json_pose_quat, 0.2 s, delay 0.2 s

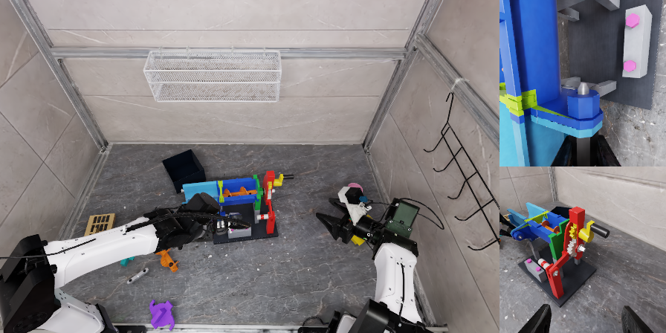R 287 -287 217, 65 72 -25, 74 -67 0, 60. L 302 46 140, 63 -17 -76, -78 -10 -62, 21. Camera -115 -77 873, 65 1 -76, 1 -100 0
{"right": {"position": [0.287, -0.287, 0.217], "rotation": [0.249, -0.722, -0.318, -0.561], "gripper": 0.060}, "left": {"position": [0.302, 0.046, 0.140], "rotation": [0.167, -0.675, 0.651, -0.305], "gripper": 0.021}}

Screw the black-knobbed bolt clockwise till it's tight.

{"right": {"rotation": [0.250, -0.722, -0.318, -0.561]}, "left": {"position": [0.307, 0.048, 0.141], "rotation": [0.159, -0.678, 0.651, -0.301], "gripper": 0.000}}
